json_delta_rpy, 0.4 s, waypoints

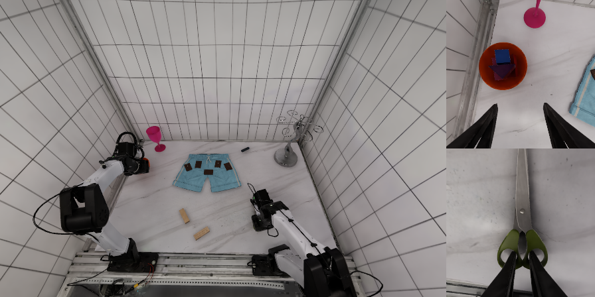R 161 -257 29, 14 2 -99, 25 -97 2, 20. L 411 375 112, 48 10 -87, 20 -98 0, 68. Camera -124 -89 880, 67 2 -74, 2 -100 -1

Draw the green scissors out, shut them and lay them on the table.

{"right": {"position": {"x": 5.4, "y": 4.5, "z": -11.6}, "rotation": {"roll": 1.5, "pitch": -1.0, "yaw": 0.2}, "grip": 0.00}, "left": {"position": {"x": -0.1, "y": 0.0, "z": 0.1}, "rotation": {"roll": 0.0, "pitch": 0.1, "yaw": 0.1}}}
